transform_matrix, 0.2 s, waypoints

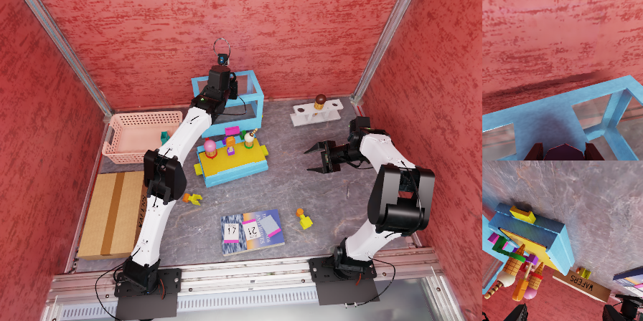R 331 -245 127, 24 72 -65, -90 -9 -43, 51. L 636 25 234, 91 -16 -37, -18 -98 -2, 28. Camera -119 4 887, 53 -1 -85, -6 -100 -2
right matrix: 0.367 -0.898 0.244 0.331 -0.690 -0.087 0.718 -0.245 -0.624 -0.431 -0.652 0.127; gripper: 0.051
left matrix: 0.366 -0.179 0.913 0.636 -0.085 -0.984 -0.159 0.025 0.927 -0.019 -0.375 0.234; gripper: 0.028

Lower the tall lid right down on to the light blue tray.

right matrix: 0.368 -0.898 0.243 0.331 -0.689 -0.087 0.720 -0.245 -0.625 -0.432 -0.650 0.126; gripper: 0.052
left matrix: 0.292 -0.168 0.942 0.637 -0.047 -0.986 -0.161 0.024 0.955 0.002 -0.296 0.263; gripper: 0.000
